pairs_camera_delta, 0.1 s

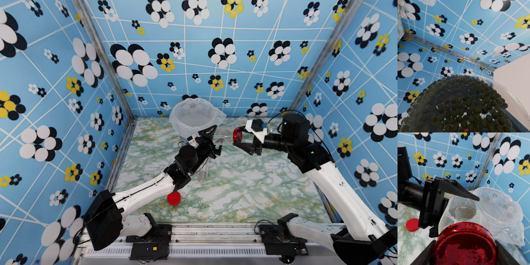R 152 15 619, -88 -13 46, 33 -87 38, 62. L 78 7 678, 62 -68 40, -41 -71 -57, 74. Camera 881, 0 -64 -77

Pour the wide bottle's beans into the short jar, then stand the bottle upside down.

R: position x=+13 y=+6 z=-11 rotation rx=-0.7 ry=-0.7 rz=-0.8 grip=-42 | L: position x=+2 y=+1 z=-1 rotation rx=+0.1 ry=+0.1 rz=+0.5 grip=-41
